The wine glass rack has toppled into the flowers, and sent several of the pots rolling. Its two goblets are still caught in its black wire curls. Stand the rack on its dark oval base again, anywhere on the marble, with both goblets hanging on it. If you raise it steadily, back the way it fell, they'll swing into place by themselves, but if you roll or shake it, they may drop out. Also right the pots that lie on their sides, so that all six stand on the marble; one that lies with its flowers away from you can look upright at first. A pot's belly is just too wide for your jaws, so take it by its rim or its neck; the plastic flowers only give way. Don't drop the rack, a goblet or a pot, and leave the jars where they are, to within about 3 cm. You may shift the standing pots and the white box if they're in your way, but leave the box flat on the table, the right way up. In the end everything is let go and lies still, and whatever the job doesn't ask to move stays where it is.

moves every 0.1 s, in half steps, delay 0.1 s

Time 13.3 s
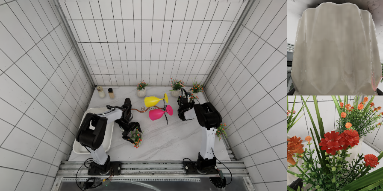C550 R599699412549521585587497450086 L491699323564565458551505586086

R501512492 L514512503500498489500
R502512490 L511512504501498492500
R502512490 L509510503500498494500
R500512489 L509510503500498494500
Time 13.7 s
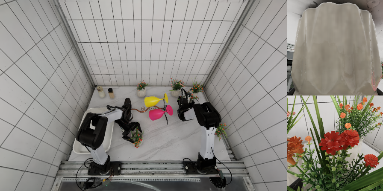C550 R599699412549520585587498450086 L492699324565564458551504586086

R500512489 L509510503500498494500
R502512490 L507510503
R501512492 L506510502
R502510494 L502508501
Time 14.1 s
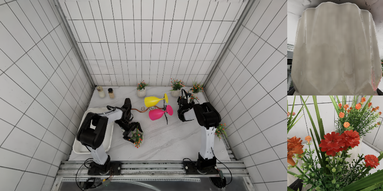C550 R599699412549519585587499450086 L493699324567561459550502586086

R501510496 L502510501
R501510496 L499508502
R501510496 L497508501
R501510496 L497508501
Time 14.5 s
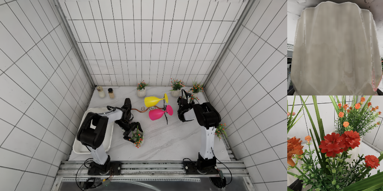C550 R599699412549519585587499450086 L493699324568560459550502587086

R501508496 L497508501
R501508496 L497508501
R501508496 L497508501
R501508496 L497508501
R501508496 L496508500
R501508498 L496508500
R503506499 L496508500
R503506499 L497508501
R503504499 L496508500
R500504500 L496508500
R500506500 L496508500
R500504500 L496508500
R500504500 L496508500
R500504500 L496508500
R500504500 L497508501
R500504500 L497508501
R498504499 L496508500
R498504499497498501514 L496508500500500504514
R500504500497500501507 L497508501500500504508
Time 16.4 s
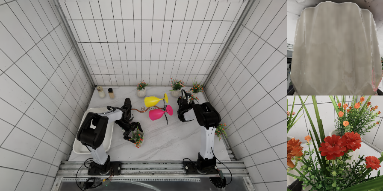C550 R599700411550520585586498450087 L493700324568561459550502587087

R500500500500498500505 L497506501500500504506
R495480507510498502500 L502488501
R493464502513498505500 L499470504
R488452493513498505500 L493456506
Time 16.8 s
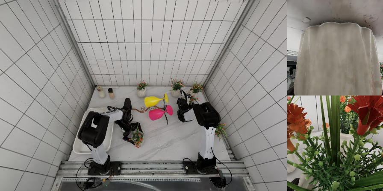C550 R599703410550524583586494450092 L492703324566563459550503586092

R486430480511498504500 L483432511501500496500
R482406468511498504500 L474412518504500495500
R492386452509494505500 L462396522514496497500
R508366445512490507500 L452390520520494499500
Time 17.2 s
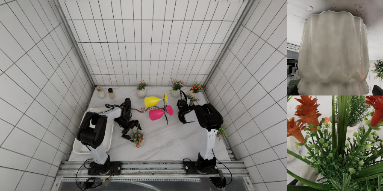C550 R598702403549530582587488453093 L489694328567564462548502588092

R526376441512488509500 L449400511523492502500
R534396444508484507500 L450412509525492503500
R539420448504482506500 L456428505524492505500
R535436447500478504500 L457434505526490505500
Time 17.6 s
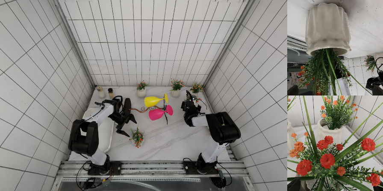C550 R604693390545537582589487457093 L482682332568569475542492590092

R530440449502474505500 L459434506528490504500
R529440451502472505500 L459434506528490504500
R527442450502472505500 L464440506526492503500
R525446452503470503500 L471448504522494504500
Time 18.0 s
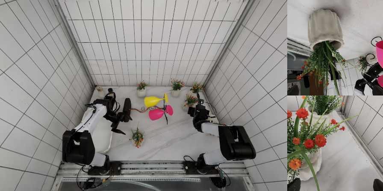C550 R613693377537547580593485466093 L475675333567574489536482592092

R525450452501470503500 L476454502520496503500
R525458452499470502500 L485464501516498502500
R523460451500468500500 L491470501513500500500
R521466450500466500500 L496476500511502500500
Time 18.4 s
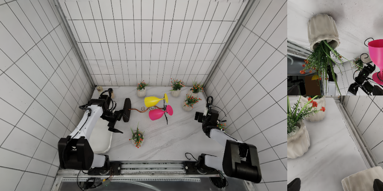C550 R620693367530555578595485473093 L473672333565576494533479592092

R521470448499466497500 L497476501511502498500
R521472450499464497500 L497476501511502498500
R519474454501464496500 L499476502510502497500
R517476459502464494500 L499480502510502497500
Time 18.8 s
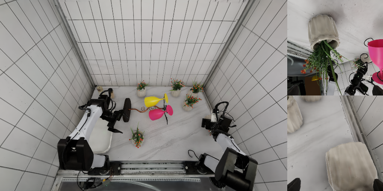C550 R628697352520566572598488484093 L472671333565576495533477591092

R516472470505464491500 L502486501505502498500
R515464482509466488500 L501494498
R517456494514470486500 L503496499
R516450508516474485500
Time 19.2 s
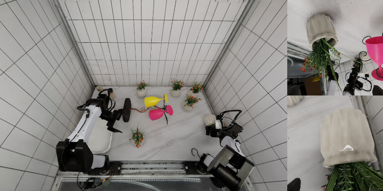C550 R630703342510573568600492494093 L472669333565576496534475591092

R520446514519478484500
R523444517520480482500
R527444519520484482500
R527444519520486482500
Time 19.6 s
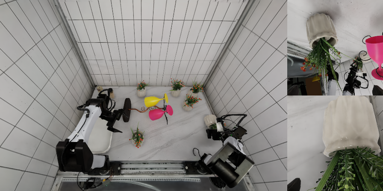C550 R630704339505574567600493501093 L472669333565575496534475590092

R528446521520488482500
R529446519518488481500
R532448518518488481500
R530444522520490482500
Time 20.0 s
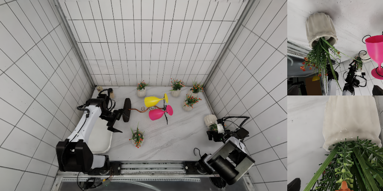C550 R631705337503575566600493504093 L472669333566575496534474590092

R528444528520492482500
R525442531522492482500
R527440531522494482500
R527440531522494482500
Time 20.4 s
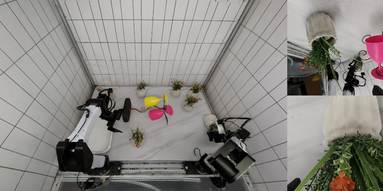C550 R631705336502575566600493505093 L472669333566575496534474590092

R529440532522496482500
R526446529519496484500
R518462520514498486500
R511476511510500491500
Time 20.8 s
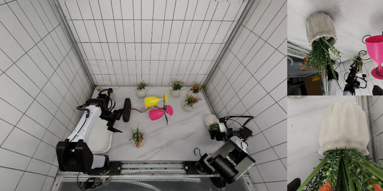C550 R633699340504570571599487507093 L472669333566575496534474590092

R507490505504500495500
hold
hold
hold
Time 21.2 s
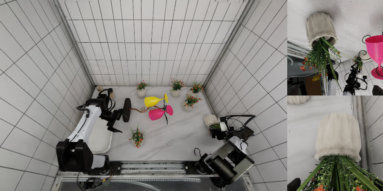C550 R634698340506568573599485507093 L472669333566575496534474590092

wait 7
R502516507500504500500
R505528515500508500500
R508540524500510500500
R503548527497510501500
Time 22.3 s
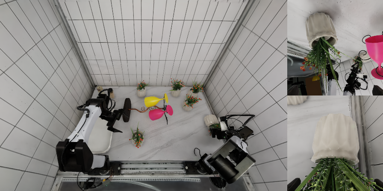C550 R635700343507568573599485506093 L472669333566575496534474590092

R504544523497510501500
R509532521501508498500
R509526516501508498500
R505524515501506498500
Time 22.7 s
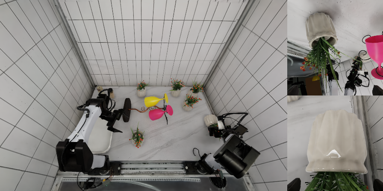C550 R636705347508568573599485504093 L472669333566575497534474590092

R500524511
R498522506
R499522504
R498524506
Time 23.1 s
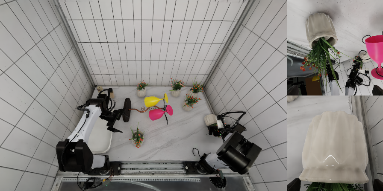C550 R637706349508567573599485503093 L472669333566575497534474590092

R498526506
R497522501
R497514497
R496512494
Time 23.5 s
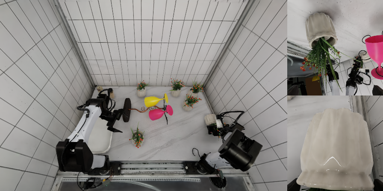C550 R637708351508568573599485503093 L472669333566575497534474590092

R496512494
R496512494
R494512493
R493510495
R495508496
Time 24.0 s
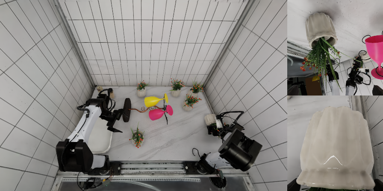C550 R637709350509568573599484502093 L472669333566575497534474590092

R499504497
hold
hold
hold
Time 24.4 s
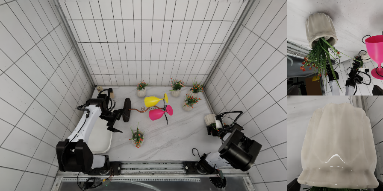C550 R637709350510568572599484502093 L472669333566575497534474590092

R498502499497500501494
R498500499498500499494
R498500499499500502487
R498500499499500502487
R498500499499500502487
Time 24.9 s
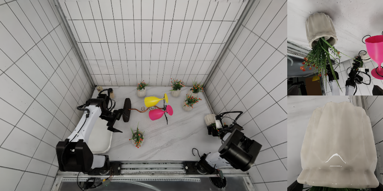C550 R637709350510569572599484501086 L472669333566575497534474590092

R498500499499500502494
R498500499499500502494
R498500499499500502494
R498500499499500502504
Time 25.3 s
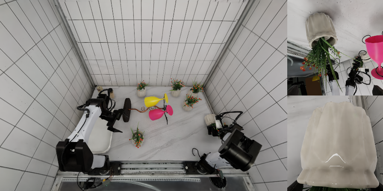C550 R637709350510569572599484501086 L472669333566575497534474590092

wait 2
R498478499496496500500
R498454499491494501500
R496430499484486498500
R499408504479480494500
R501406509474472488500
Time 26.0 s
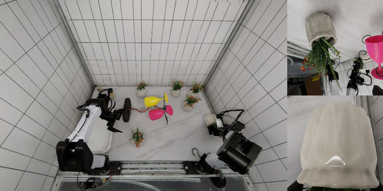C550 R636703349505576565599489505086 L472669333566575497534474590092

R496416505468468488500
R489444496462464488500
R485466490457464490500
R485484488455464490500
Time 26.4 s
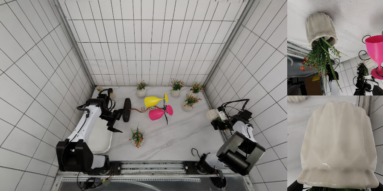C550 R635691350499586552597487523086 L472669333566575497534474590092

R488488487457464488500
R491488490459464485500
R496488494462466482500
R498490495463466480500
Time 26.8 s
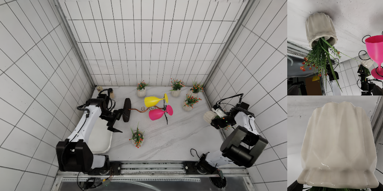C550 R633691349496594533592491539086 L472669333566575497534474590092

R500492494463466478500
R502492494462466475500
R502492494462466475500
R504492495463466473500
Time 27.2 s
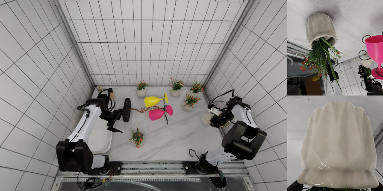C550 R631690349502599511581492558086 L472669333566575497534474590092

R505492493463466473500
R505492491464466471500
R507490492464466470500
R507492492465468468500
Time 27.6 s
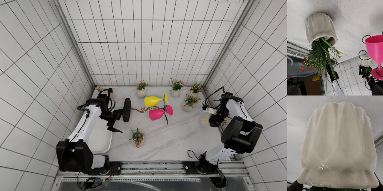C550 R629690349513599495570495572086 L472669333566575497534474590092

R509492493464468465500
R509494493465468463500
R512496492465468461500
R514496490468468460500
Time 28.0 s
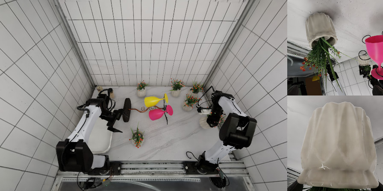C550 R627691349529594483557498582086 L472669333566575497534474590092

R514496490466468460500
R516502487466468460500
R515510482466470460500
R518520481470476465500
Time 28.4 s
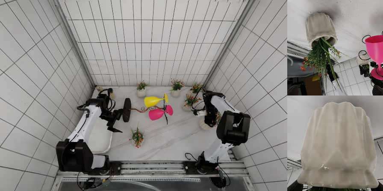C550 R626692349546586478543500590086 L472669333566575497534474590092

R521524489479482471500
R523516496487488478500
R522516500491490484500
R520514499494492487500
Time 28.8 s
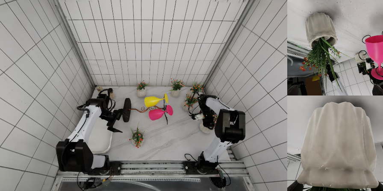C550 R626696348553581476539502592086 L472669333566575497534474590092

R516514497492492488500
R515516495491494490500
R514514497491494490500
R515514495491494490500
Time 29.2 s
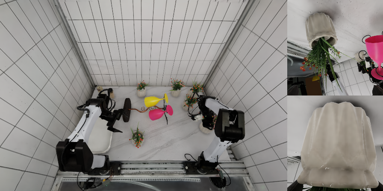C550 R627699348554581476538501592086 L472669333566575497534474590092

R513518494491494490500
R513524494492494493500
R510522495491494495500
R508522496493496495500
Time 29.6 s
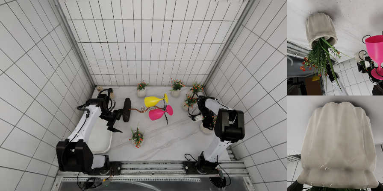C550 R628699348557579476537501593086 L472669333566575497534474590092

R505522498494496498500
R505522498494498498500
R505522498494498498500
R503522497494498500500
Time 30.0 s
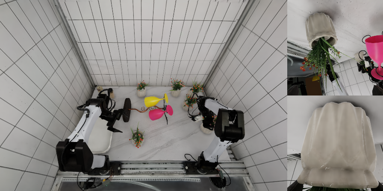C550 R628699348558578476537501593086 L472669333566575497534474590092

R503522497
R501520498
R499520497
R499518497
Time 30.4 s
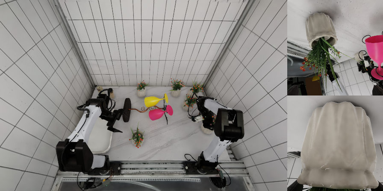C550 R629699348560576476534503594086 L472669333566575497534474590092

R499518497
R499518497
R499518497
R497518497
R499518497
R497518497
R496518499
R498512499500502504514
R497504501500502504508
R498502499499502504506
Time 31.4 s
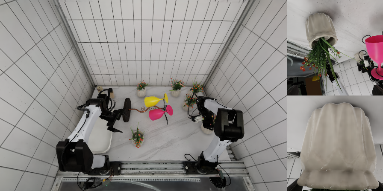C550 R628701348559577476534503594092 L472669333566575497534474590092

R501490498
R499478497
R494472498
R483442504
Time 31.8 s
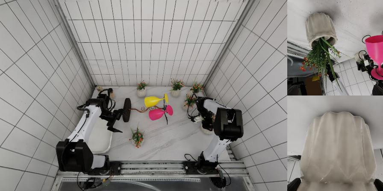C550 R628702348558578476535503594092 L472669333566575497534474590092

R474414507
R460402511500500506500
R449406505499500515500
R443428498498498529500
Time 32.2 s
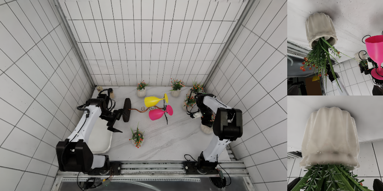C550 R623692354556580479535500594092 L472669333566575497534474590092

R437448496498496540500
R433464496501494548500
R427470501504492553500
R425470506507490556500
